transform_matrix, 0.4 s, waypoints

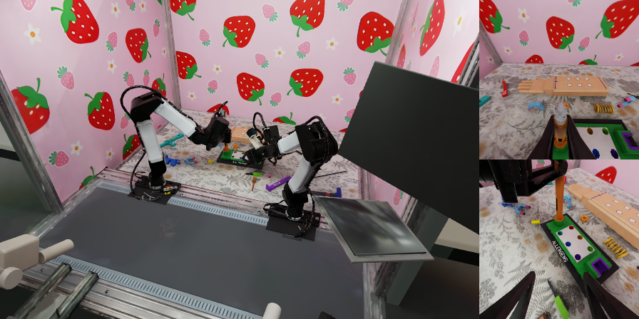R 223 -56 98, 41 71 -57, 87 -50 0, 71. L 300 92 160, 96 4 -26, 4 -100 1, 17. Camera -871 -350 872, 78 25 -58, 30 -95 0
right matrix: 0.281 0.868 0.410 0.223 0.498 -0.497 0.711 -0.056 0.820 0.004 -0.572 0.098; gripper: 0.071
left matrix: 0.263 0.044 0.964 0.300 0.018 -0.999 0.041 0.092 0.965 0.007 -0.263 0.160; gripper: 0.017

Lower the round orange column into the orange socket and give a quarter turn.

right matrix: 0.281 0.868 0.410 0.223 0.498 -0.497 0.710 -0.056 0.820 0.004 -0.572 0.098; gripper: 0.070
left matrix: 0.261 0.035 0.965 0.300 0.018 -0.999 0.031 0.091 0.965 0.010 -0.262 0.144; gripper: 0.000
